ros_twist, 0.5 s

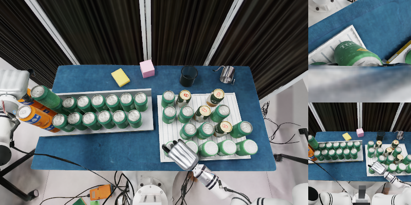R 281 -96 99, 19 36 -91, 43 80 41, 70, tips -27 81 134, -36 139 143, -42 84 99, -60 84 95, -65 80 62. L 478 453 303, 27 0 -96, 96 3 27, 83, tips 19 77 138, 31 148 143, 34 83 89, 46 79 72, 62 74 65. Camera 198 -12 861, 38 0 -93, 1 -100 0

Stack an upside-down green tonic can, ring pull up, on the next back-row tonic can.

right_twist: {linear: {x: 0.000, y: 0.001, z: 0.000}, angular: {x: 0.00, y: -0.01, z: 0.00}}
right_gripper: {position: 0.021}
right_thumb: {thumb_x: 0.000, thumb_y: 0.000, thumb_z: 0.000}
right_index: {index_x: 0.000, index_y: 0.000, index_z: 0.000}
right_middle: {middle_x: 0.000, middle_y: 0.000, middle_z: 0.000}
right_ring: {ring_x: 0.000, ring_y: 0.000, ring_z: 0.000}
right_little: {little_x: 0.000, little_y: 0.000, little_z: 0.000}
left_twist: {linear: {x: -0.001, y: -0.001, z: -0.001}, angular: {x: 0.00, y: 0.00, z: 0.00}}
left_gripper: {position: 0.096}
left_thumb: {thumb_x: 0.001, thumb_y: -0.005, thumb_z: 0.003}
left_index: {index_x: -0.001, index_y: 0.006, index_z: -0.001}
left_middle: {middle_x: 0.000, middle_y: 0.000, middle_z: 0.000}
left_ring: {ring_x: 0.000, ring_y: 0.000, ring_z: 0.000}
left_little: {little_x: 0.000, little_y: 0.000, little_z: 0.000}
